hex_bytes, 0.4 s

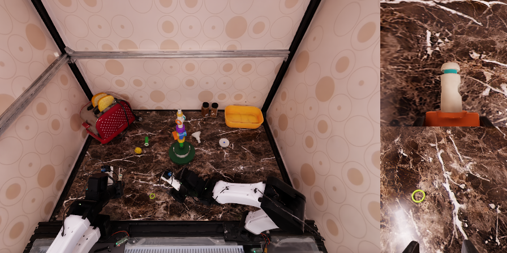R -82 793 295, -69 67 28, 43 6 90, 39. L -342 825 320, 3 76 65, 98 -15 13, 45. Camera 878, 1 77 64, 100 -1 0

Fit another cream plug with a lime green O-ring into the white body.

7BE69E9037F878C78F8ED7FC8058008008008009DC
